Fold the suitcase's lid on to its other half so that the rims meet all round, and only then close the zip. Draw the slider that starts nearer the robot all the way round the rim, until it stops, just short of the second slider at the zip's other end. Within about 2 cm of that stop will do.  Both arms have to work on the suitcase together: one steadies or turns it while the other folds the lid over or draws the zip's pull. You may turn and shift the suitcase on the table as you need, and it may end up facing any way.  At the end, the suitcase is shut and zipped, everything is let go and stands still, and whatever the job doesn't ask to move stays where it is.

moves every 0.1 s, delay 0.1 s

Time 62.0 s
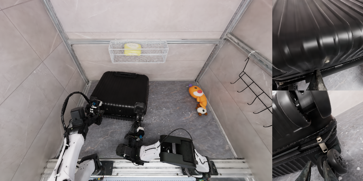C551 R496677317509504599588546490023 L443659333535555576591499459000

R494492502500499503500
R487483503501499506500
R495479505502497506512
R504476506503495507512
R513485506503494504507
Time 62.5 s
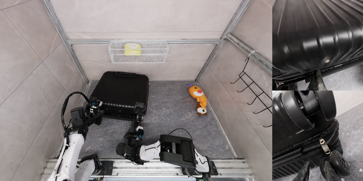C551 R495675318509504600588546491031 L443659333535555576591499459000

R515490507503494502500
R512493509502495501500
R507498511501496500500
R503501512500497499500
R499503510500496498500
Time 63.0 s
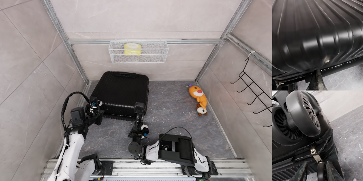C551 R502673321507502600588547493035 L443659333535555576591499459000

R497504510499496498500
R496505511499495498500
R496506512499495498500
R495505512499495498500
R496506513499495497500
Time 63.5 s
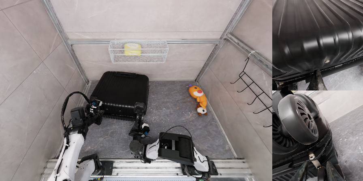C551 R503673322509501600587548492035 L443659333535555576591499459000

R495507513499495497500
R495508511499495497500
R493508509499494497500
R493509508499494497500
R492509507499493497500
